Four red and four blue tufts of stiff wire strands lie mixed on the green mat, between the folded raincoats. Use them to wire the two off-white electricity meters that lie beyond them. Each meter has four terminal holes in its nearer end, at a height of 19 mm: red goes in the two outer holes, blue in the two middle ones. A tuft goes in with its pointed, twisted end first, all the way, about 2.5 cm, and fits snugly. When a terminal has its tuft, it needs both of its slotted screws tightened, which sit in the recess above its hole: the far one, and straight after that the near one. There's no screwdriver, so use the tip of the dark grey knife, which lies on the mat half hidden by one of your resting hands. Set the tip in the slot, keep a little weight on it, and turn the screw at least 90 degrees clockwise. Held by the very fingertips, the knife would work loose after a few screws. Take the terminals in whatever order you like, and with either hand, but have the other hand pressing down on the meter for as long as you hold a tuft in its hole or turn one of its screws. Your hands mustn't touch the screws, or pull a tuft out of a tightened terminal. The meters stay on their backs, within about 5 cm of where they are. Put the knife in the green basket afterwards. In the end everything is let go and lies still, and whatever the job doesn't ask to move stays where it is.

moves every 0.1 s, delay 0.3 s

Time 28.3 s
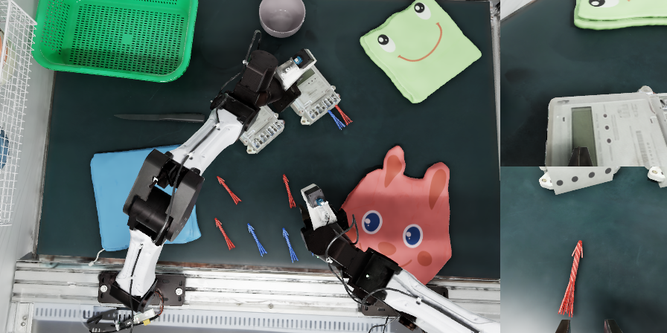C582 R534721254469572562591504541026 L534719336569557544554501416000

R527499493504519496500 L498509496497501502500
R526499502505514496500 L498509496497501502500
R523498506505509495500 L498508496497501502500
R519498506504506495500 L498509496497500502500
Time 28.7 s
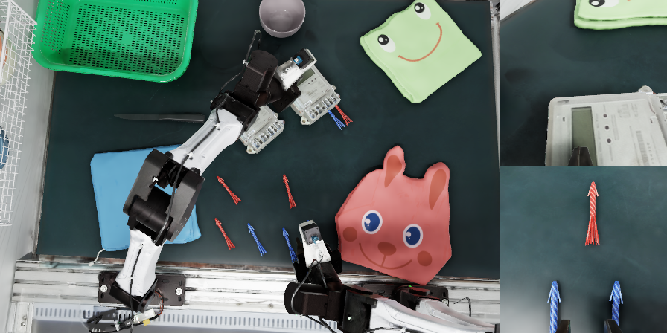C582 R535724240481574564597504524026 L534719336569557544554501416000

R516498505504504495500 L498509496497501502500
R515498504504503495500 L498509496497501502500
R513498504503502495500 L498509496497501502500
R509499502502501497500 L498509496497500502500
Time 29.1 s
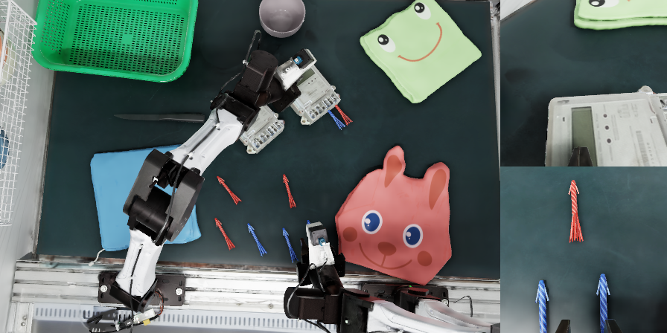C582 R538724241485574566598503519026 L534719336569557544554501416000

R505499501 L498508496497501502500
R503499501 L498509496497501502500
L498509496497501502500
R501501500 L498508496497501502500
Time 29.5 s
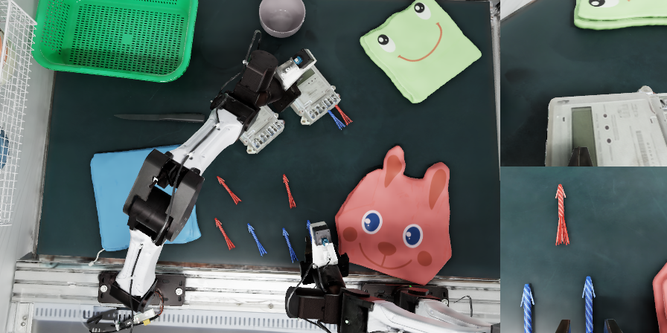C582 R540723241488572568598500518026 L534719336569557544554501416000

R502502499 L498509496497501502500
R502503499 L498509496497501502500
R502502500 L498509496497501502500
R501502500 L498509496497501502500
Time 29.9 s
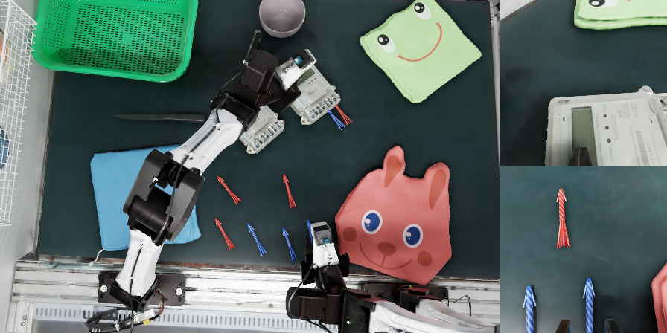C582 R540723241487572568598500518026 L534719336569557544554501416000

L498509496497501502500
L498509496497501502500
L498509496497501502500
L498509496497501502500
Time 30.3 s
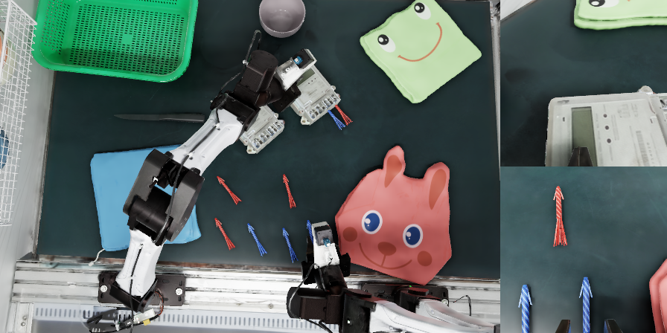C582 R541723241488572568598500518026 L534719336569557544554501416000

R499507501 L498509496497501502500
R499513502 L498509496497501502500
R498523503 L498509496497501502500
R497529504 L498509496497501502500
R494525503 L498509496497500502500
R491517502500499503500 L498509496497501502500
R490508501500499504500 L498509496497501502500
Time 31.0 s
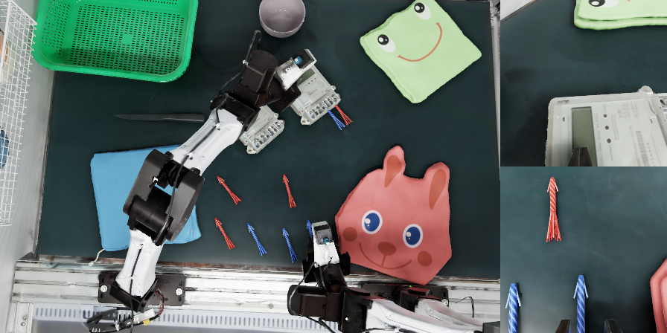C582 R543730242491573568598496518026 L534719336569557544554501416000

R494505501 L498509496497501502500
R496504500 L498509496497501502500
R497504499 L498509496497501502500
R498504499 L498509496497501502500
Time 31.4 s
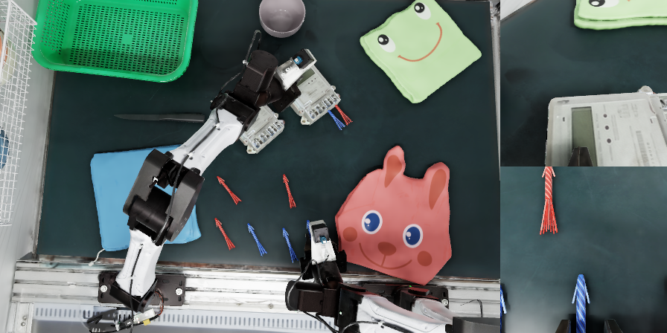C582 R541732242488572569598499518026 L534719336569557544554501416000

R498504499 L498509496497501502500
R499504499498499499474 L498509496497501502500
R500504499498499499474 L498509496497500502500
R502503498498499498491 L498509496497501502500
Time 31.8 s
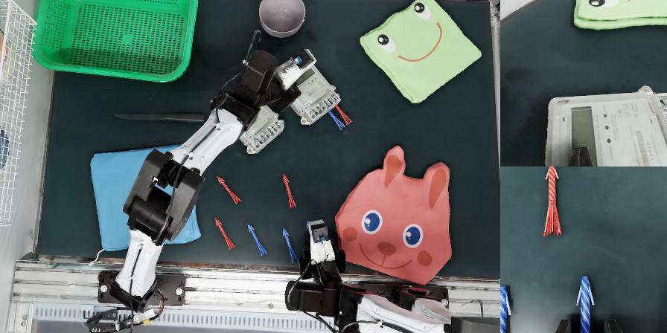C582 R540733243488571569598500518026 L534719336569557544554501416000

R502503498 L498509496497501502500
R502503498 L498509496497501502500
R502503498 L498508496497501502500
R502495498 L498509496497501502500
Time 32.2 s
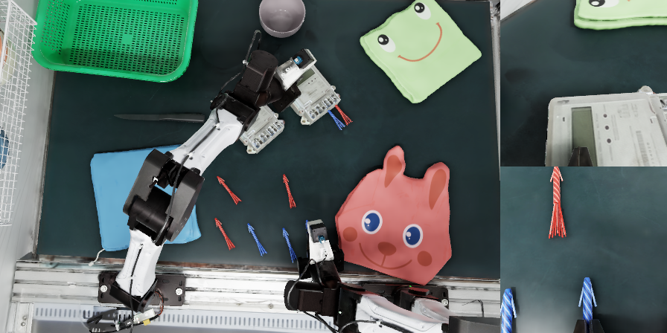C582 R539733243486571569598501519005 L534719336569557544554501416000

R502488498 L498509496497501502500
R505476506499498499496 L498508496497501502500
R506465516500496500496 L498509496497501502500
R509466539503491502496 L498509496497501502500
R511474556504485502496 L498509496497501502500
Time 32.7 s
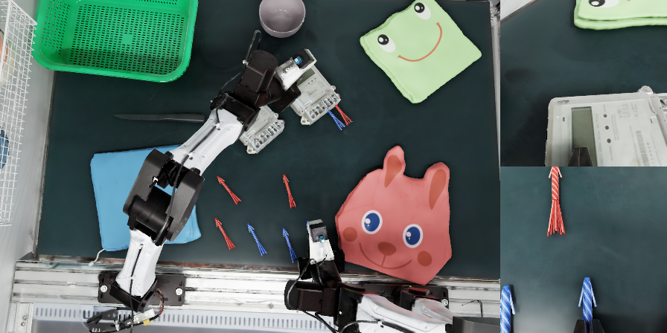C582 R542731243489574566598498519005 L534719336569557544554501416000

R515485566505480501496 L498509496497501502500
R510488568505473501496 L498509496497501502500
R500484571507468504496 L498509496497501502500
R495480574509466505496 L498509496497501502500
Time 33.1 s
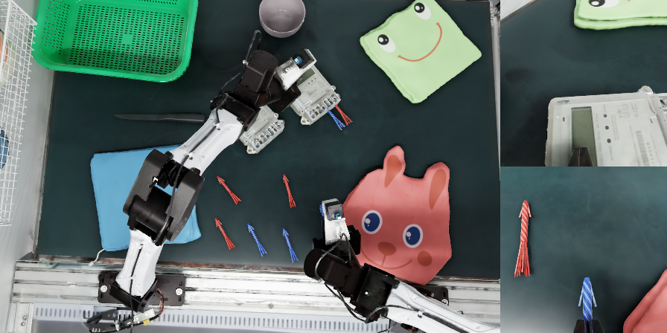C582 R553727260488577562598499521005 L534719336569557544554501416000

R491474578512465506496 L498509496497501502500
R492471581514466507496 L498509496497501502500
R487476572515471506496 L498509496497500502500
R483483561514477505496 L498509496497501502500
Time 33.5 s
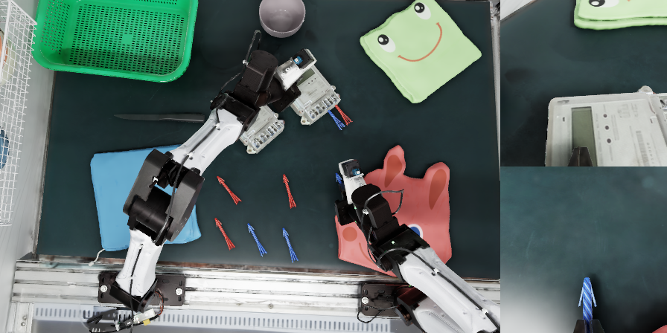C582 R561730277477581554593502537005 L534719336569557544554501416000

R477490545512483503496 L498509496497501502500
R477492538511489503496 L498509496497501502500
R482488535511494502496 L498509496497501502500
R485484534511497502496 L498509496497501502500
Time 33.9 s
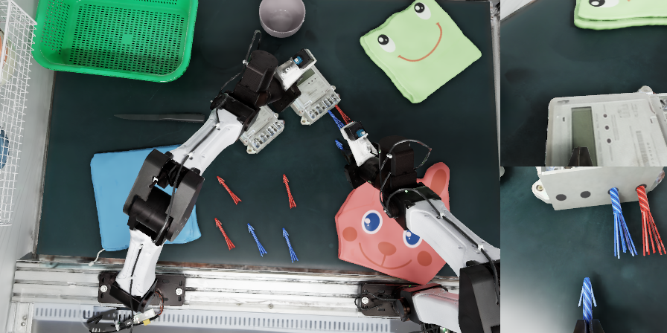C582 R559731295461578550583505556005 L534719336569557544554501416000

R489484529510499502496 L498509496497501502500
R490485525509499502496 L498509496497501502500
R491484521509499502496 L498509496497501502500
R492484518508499501496 L498509496497501502500
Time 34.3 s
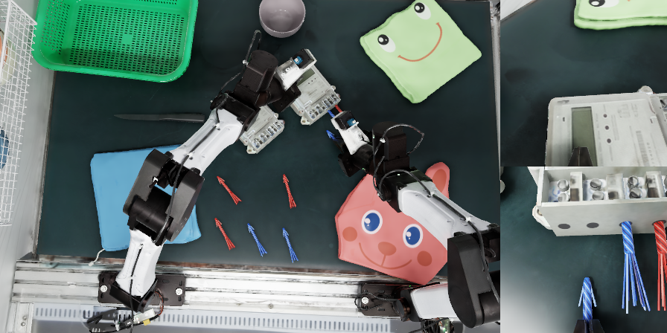C582 R557732302459576550580505559005 L534719336569557544554501416000

R493484515508500501496 L498509496497501502500
R493484515508500501496 L498509496497501502500
R493485514508500501496 L498509496497501502500
R493485514508500501496 L498509496497500502500
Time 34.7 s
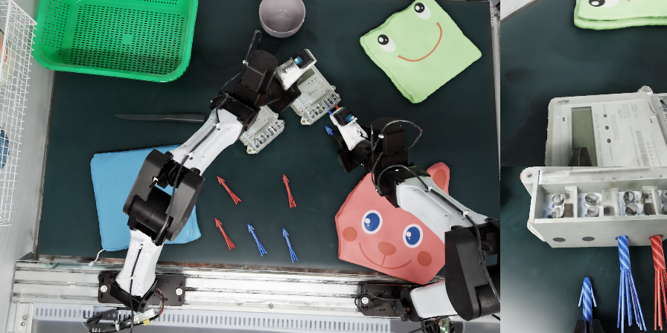C582 R556732303458576550580505560005 L534719336569557544554501416000

R494485514507500501496 L498509496497500502500
R496488511506500501496 L498509496497500502500
R499492507504501500496 L498509496497501502500
R500497502 L498509495497501502500
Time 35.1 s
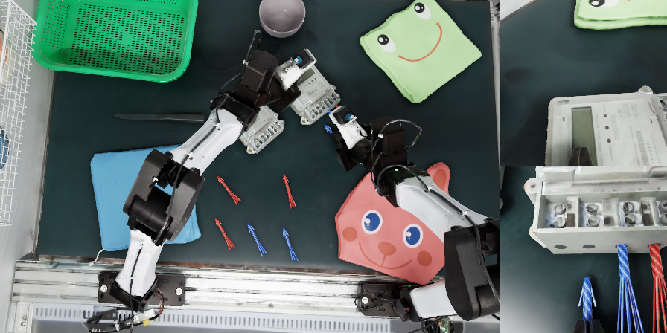C582 R555730305457574553580503560005 L534719336569557544554501416000

L498508496497501502500
L498509496497501502500
L498509496497500502500
L498509496497501502500
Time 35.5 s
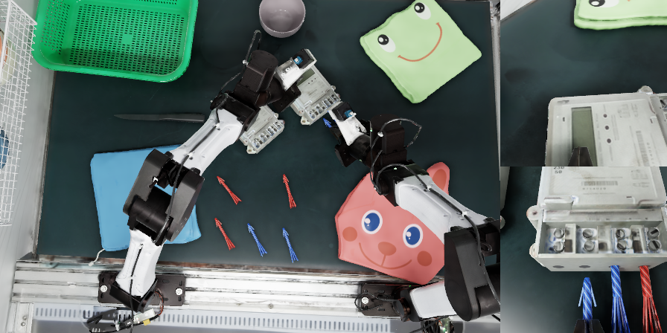C582 R554728307458572555580501560005 L534719336569557544554501416000

R500500499 L498509496497501502500
R499500499 L498508496497501502500
R498499500 L498509496497501502500
R497499501 L498509496497501502500
R496499503 L498509496497501502500
R496499505 L498509496497500502500
R495499507 L498509496497501502500
R495500508 L498509496497501502500
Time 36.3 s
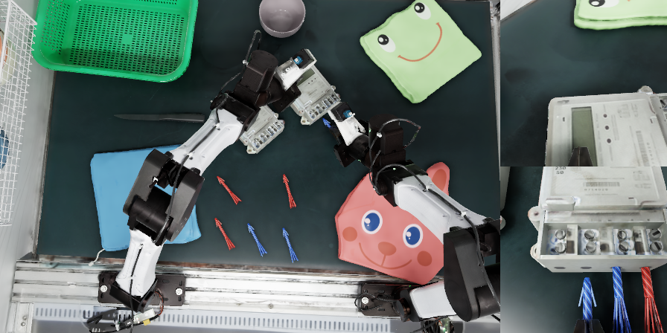C582 R554728307458572555580500560005 L534719336569557544554501416000

R495503506 L498508496497500502500
R497506505 L498509496497501502500
R497506504 L498509496497501502500
R497505504 L498509496497501502500
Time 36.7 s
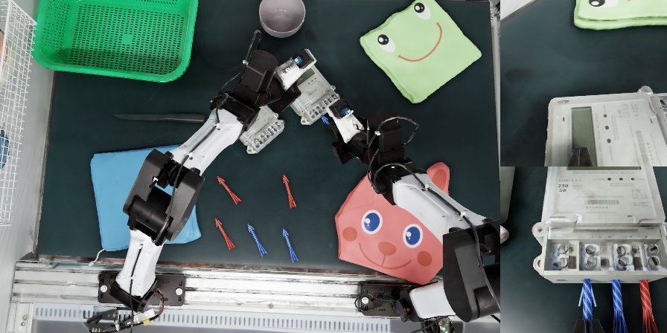C582 R553727308458571557580500560005 L534719336569557544554501416000

R497504504 L498508496497501502500
R497504504 L498509496497501502500
R497504504 L498509496497501502500
R497503504 L498509496497501502500
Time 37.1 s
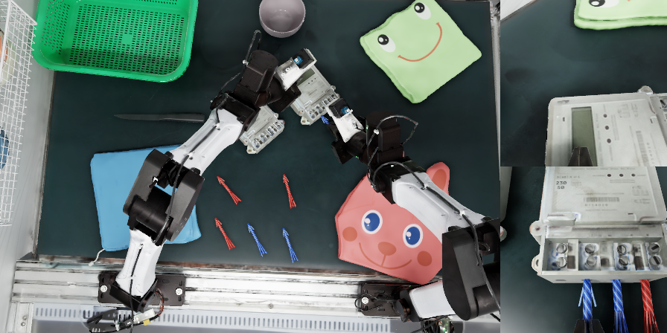C582 R553727308458572556580500560005 L534719336569557544554501416000

R498501503 L498509496497501502500
L498509496497501502500
L498509496497501502500
L498509496497501502500
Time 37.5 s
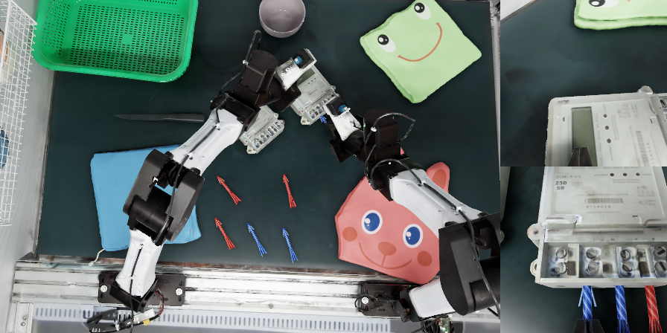C582 R552728310458572555580501560005 L534719336569557544554501416000

L498509496497501502500
L498509496497501502500
L498509496497501502500
R499500502 L498509496497501502500
R497500504 L498509496497501502500
R494500509 L498509496497501502500
R492500512 L498509496497501502500
R491500512 L498509496497501502500
R493500510 L498509496497501502500
R496499505 L498509496497501502500
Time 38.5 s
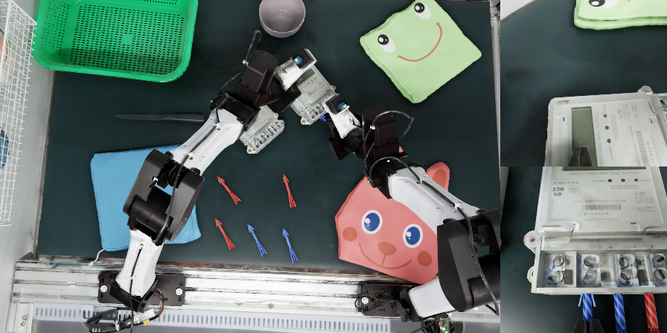C582 R550728312457571556580501560005 L534719336569557544554501416000

R498500502 L498508496497501502500
R498499502 L498509495497501502500
R498500502 L498509496497501502500
R499499502 L498509496497501502500
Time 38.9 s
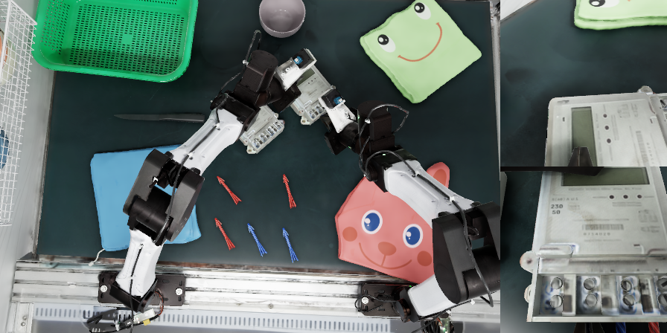C582 R549728314457571555580501560005 L534719336569557544554501416000

R498499502 L498509496497501502500
R498499501500500500514 L498509496497501502500
R498500501500500500511 L498509496497501502500
R498499501501499500508 L498509496497501502500
L498509495497501502500
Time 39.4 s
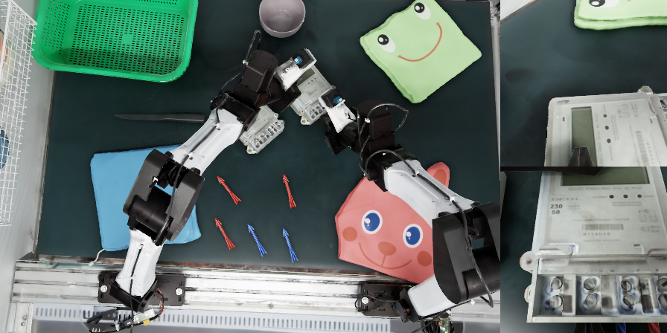C582 R549728314458572555580501560007 L534719336569557544554501416000

L498509495497501502500
L498509495497501502500
R500497499 L498509495497501502500
R501493498 L498509495497501502500
R499486492500501500511 L498509496497501502500
R497479486500502500511 L498509496497501502500
R489479469500506500506 L498509495497501502500
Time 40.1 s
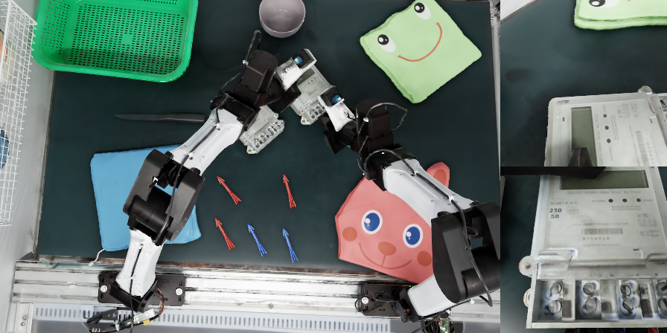C582 R549728315458572555580501560016 L534719336569557544554501416000

R484483454499510500500 L498509495497501502500
R480495439497515500500 L498509495497501502500
R480501436497519500500 L498509495497501502500
R483502438498523500500 L498509495497501502500
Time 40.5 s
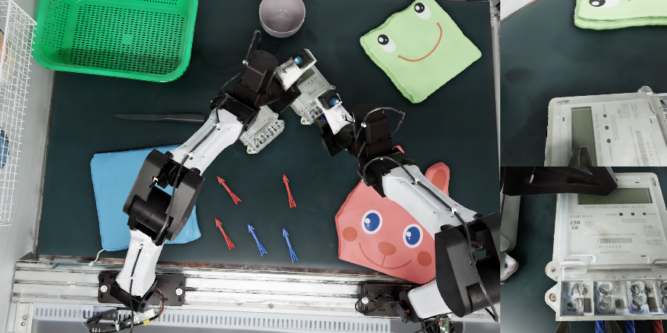C582 R542722305459571557581500558026 L534719336569557544554501416000

R485500441500526500500 L498509496497501502500
R489499447500527500500 L498509495497501502500
R494501449500527499500 L498509495497501502500
R505503461500525498500 L498509495497501502500
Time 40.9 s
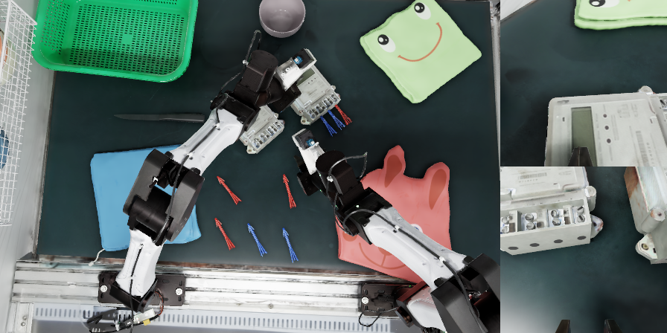C582 R529723283465573559587501549026 L534719336569557544554501416000

R513504473500522497500 L498509496497501502500
R520502489500518497500 L498509495497501502500
R520500498501514497500 L498509495497501502500
R517498502501509497500 L498509495497501502500
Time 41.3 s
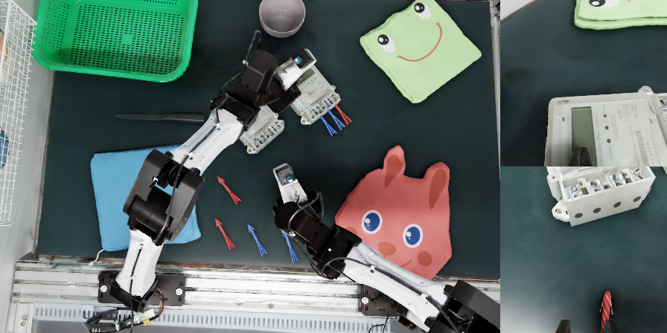C582 R522724269473573563593502538026 L534719336569557544554501416000

R513497501501506497500 L498509495497501502500
R511497501501504497500 L498509495497501502500
R510497501501504497500 L498509495497501502500
R508496501501503498500 L498509495497501502500
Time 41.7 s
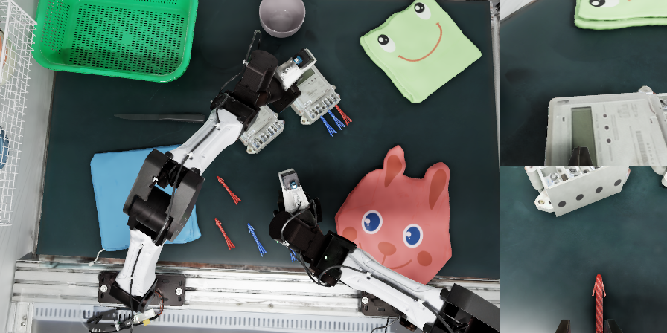C582 R525724269480573565596501529026 L534719336569557544554501416000

R505496501 L498509495497501502500
R502497501 L498509495497501502500
L498509495497501502500
L498509495497501502500
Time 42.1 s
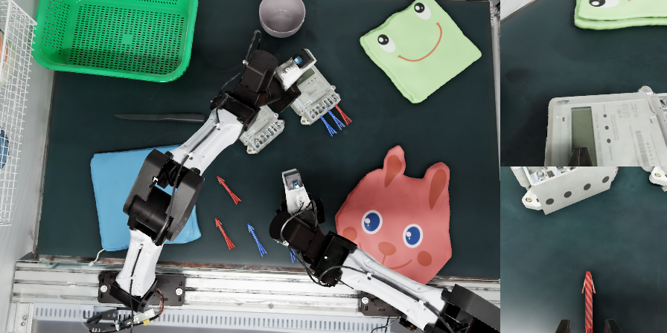C582 R527724269483573566597499526026 L534719336569557544554501416000

L498509496497501502500
L498509495497501502500
R499506502 L498509495497501502500
R498512504 L498509495497501502500
R498522506 L498509495497501502500
R498532506500498500500 L498509495497501502500
R500531504 L498509495497501502500
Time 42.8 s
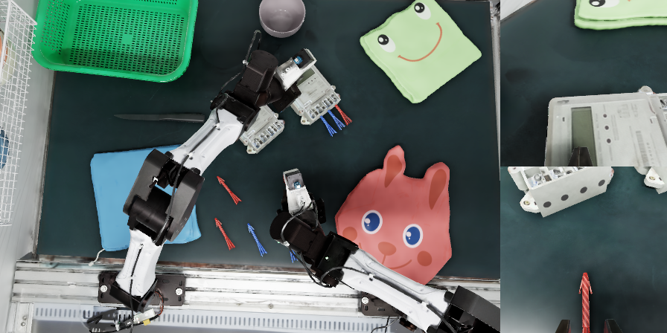C582 R527724269483573567597499526026 L534719336569557544554501416000

R502526501 L498509496497501502500
R501516500 L498509495497501502500
R501512499 L498509495497501502500
R503511498 L498509495497501502500
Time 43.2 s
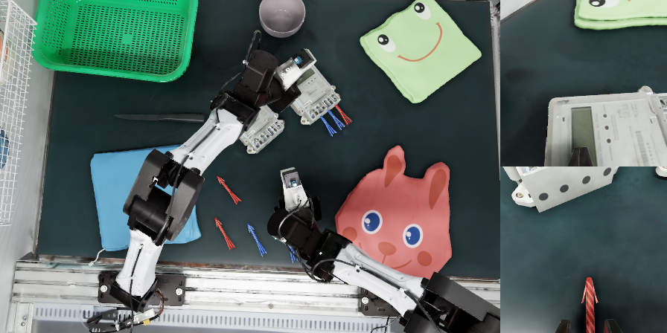C582 R526730271483572567597499525026 L534719336569557544554501416000

R505513497497498498500 L498509496497501502500
R506514496497498497500 L498509495497501502500
R506514496497498497500 L498509495497501502500
R505513496497498497474 L498509496497501502500
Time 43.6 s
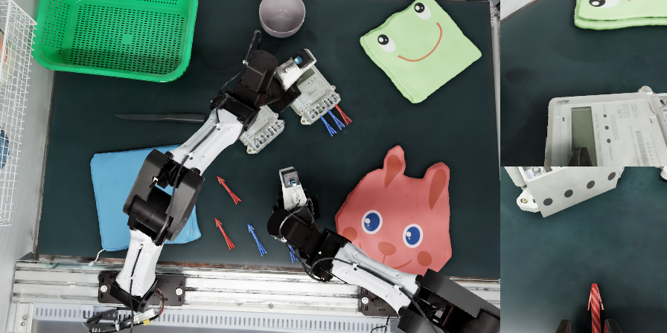C582 R525730272481571568597501525026 L534719336569557544554501416000

R503508497498499498474 L498509495497501502500
R501503499499499499491 L498509496497501502500
R501503498 L498509495497501502500
R502503498 L498509495497501502500
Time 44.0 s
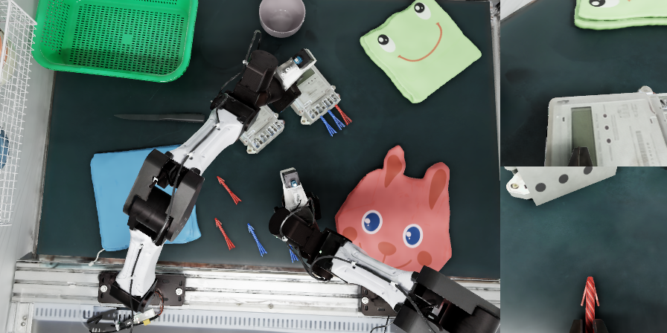C582 R526733271481572567596500527005 L534719336569557544554501416000

R502503498 L498509495497501502500
R501497498 L498509495497501502500
R501490498 L498509495497501502500
R506478502499498499496 L498509495497501502500
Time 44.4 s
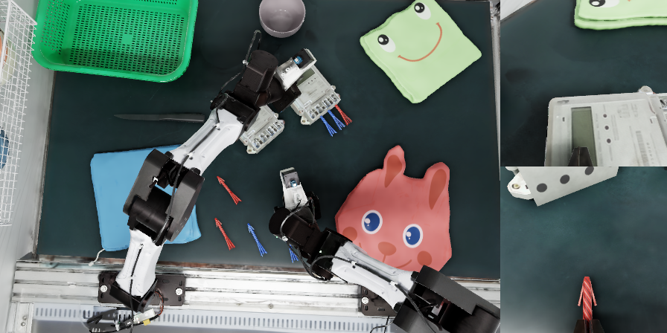C582 R526733271481572567596500527005 L534719336569557544554501416000

R511467506499496499496 L498509496497501502500
R523466520501491501496 L498509495497501502500
R533471531502485502496 L498509495497501502500
R543483537502479501496 L498509495497501502500
R542488538503474501496 L498509495497501502500
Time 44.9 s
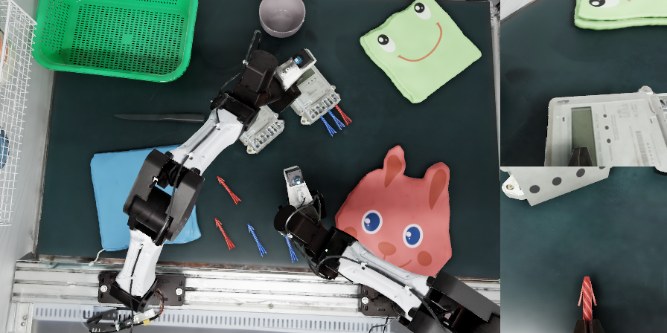C582 R533726275480574565596500530005 L534719336569557544554501416000

R530486539505470503496 L498509496497501502500
R521483539507468504496 L498509495497501502500
R502489535507472504496 L498509495497501502500
R487494533507477504496 L498509495497501502500
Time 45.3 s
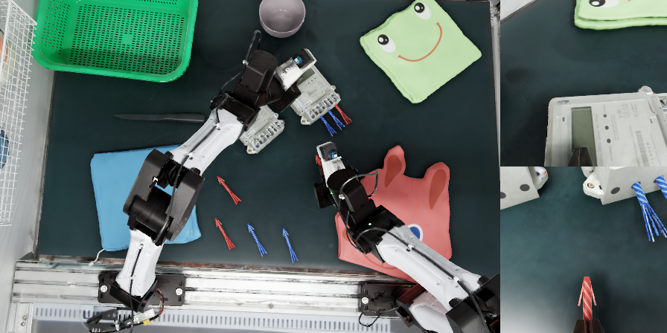C582 R552727286475577559592501539005 L534719336569557544554501416000

R476495528507483503496 L498509496497501502500
R477493527508489503496 L498508496497501502500
R481487529508494503496 L498509495497501502500
R484484530508497503496 L498509495497501502500
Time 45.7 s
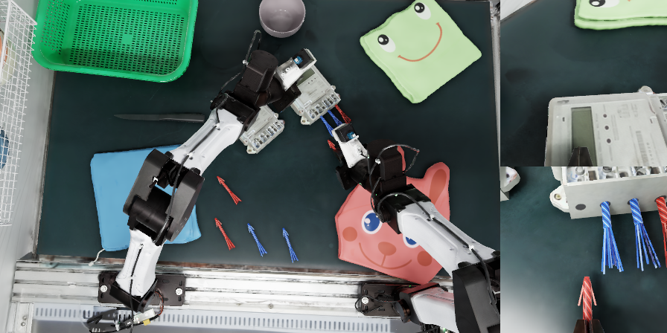C582 R555731294462577552583503556005 L534719336569557544554501416000

R487484525507498503496 L498509495497501502500
R489485521506498503496 L498509495497501502500
R490486515505498503496 L498509496497501502500
R491485513505498503496 L498509495497501502500
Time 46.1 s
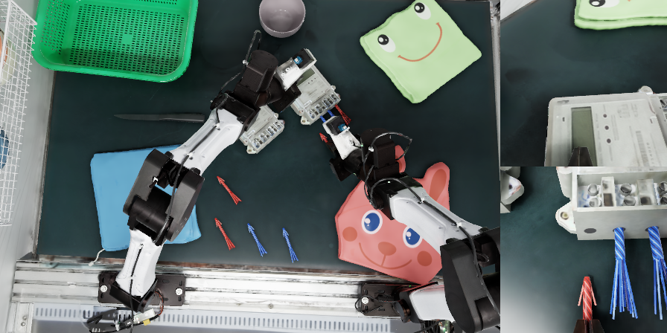C582 R552732300460575552581502559005 L534719336569557544554501416000

R492485511505498503496 L498508496497501502500
R492485511505499502496 L498509495497501502500
R492485511505499502496 L498509495497501502500
R492485511505499502496 L498509495497501502500
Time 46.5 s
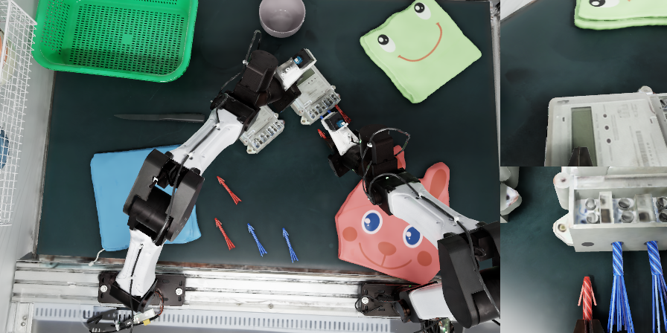C582 R552732300459575552580502560005 L534719336569557544554501416000

R494487510505499502496 L498509495497501502500
R495491506503499502496 L498509495497501502500
R497494502 L498509495497501502500
R497496501 L498509495497501502500
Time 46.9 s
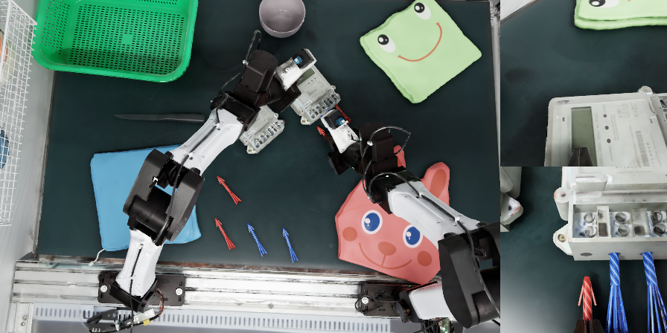C582 R551729303458573554580501560005 L534719336569557544554501416000

R498497500 L498509496497501502500
R499497500 L498509495497501502500
R499497500 L498509495497501502500
R499498500 L498509495497501502500
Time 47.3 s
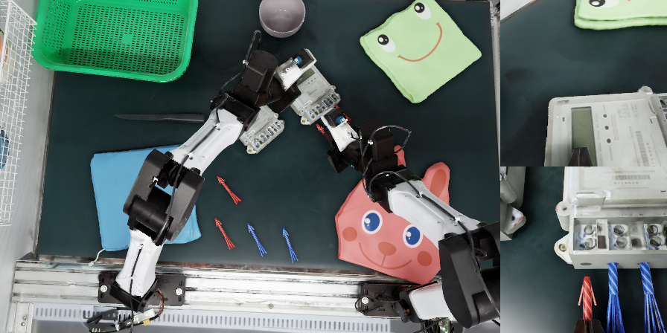C582 R550729303457572554580502561005 L534719336569557544554501416000

R499498500 L498509495497501502500
R500498500 L498509495497501502500
R500498500 L498509496497501502500
L498509495497501502500
L498509495497501502500
L498509495497501502500
L498509496497501502500
L498509495497501502500
L498509495497501502500
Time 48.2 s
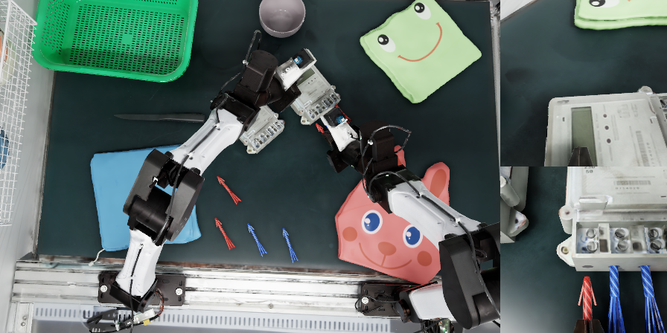C582 R550728303457572555580502561005 L534719336569557544554501416000

R500501501 L498509495497501502500
R500500501 L498509495497501502500
R499500503 L498509495497501502500
R498500504 L498509496497501502500
R496500506 L498509495497501502500
R495503507 L498509495497501502500
R496506504 L498509495497501502500
R497509502 L498509495497501502500
R496509504 L498509495497501502500
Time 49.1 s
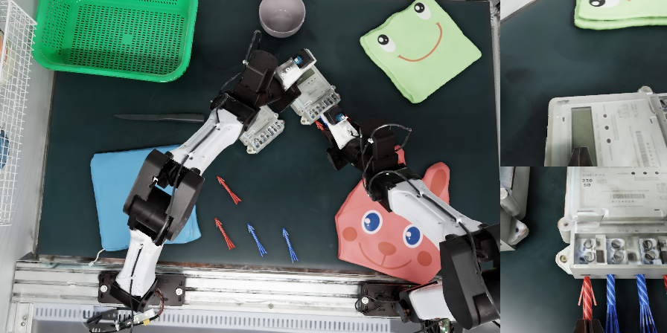C582 R549726306456570556579501561005 L534719336569557544554501416000

R496509504 L498509495497501502500
R496509503 L498509495497501502500
R496508503 L498509495497501502500
R496508503 L498509495497501502500
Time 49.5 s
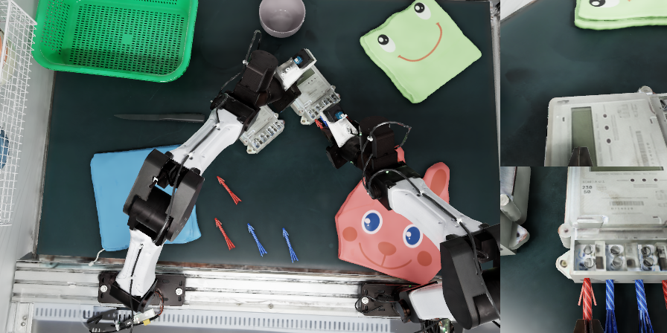C582 R549726306457571555579501561005 L534719336569557544554501416000

R496506504 L498508495497501502500
R498502504 L499508495497501502500
R502500501 L498509495497501502500
R503500499 L498509495497501502500
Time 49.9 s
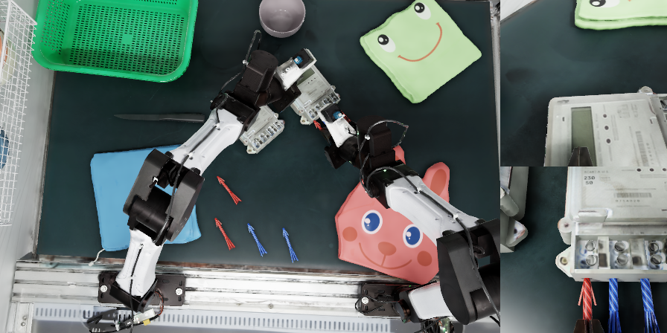C582 R547728306457572554579502561005 L534719336569557544554501416000

R503500499 L498508495497501502500
R503500499 L498509495497501502500
R503500499 L498509495497501502500
R503500499 L499509495497501502500
R503500499 L498508495497501502500
R502500499 L498509495497501502500
L498508495497501502500
L498508495497501502500
R499500501 L498509495497501502500
R497500503 L498508495497501502500
R494500508 L498508495497501502500
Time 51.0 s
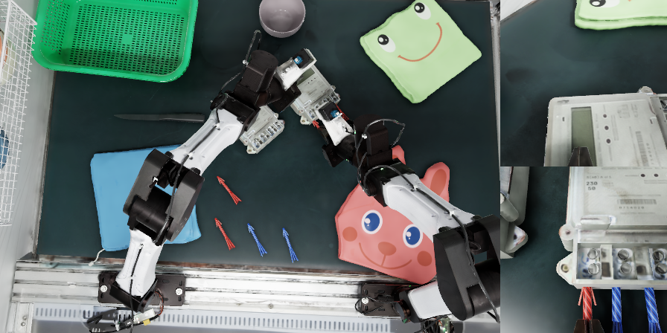C582 R547728307457572555579501561005 L534719336569557544554501416000

R492500513 L499508495497501502500
R490500515 L498508495497501502500
R489500514 L498509495497501502500
R492500511 L499509495497501502500
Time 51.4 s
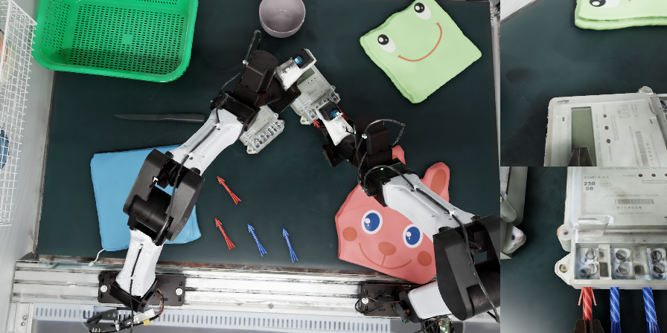C582 R547728307457572555580501560005 L534719336569557544554501416000

R494500508 L498509495497501502500
R495500506 L498508495497501502500
R495500506 L498509495497501502500
R495500506 L498509495497501502500
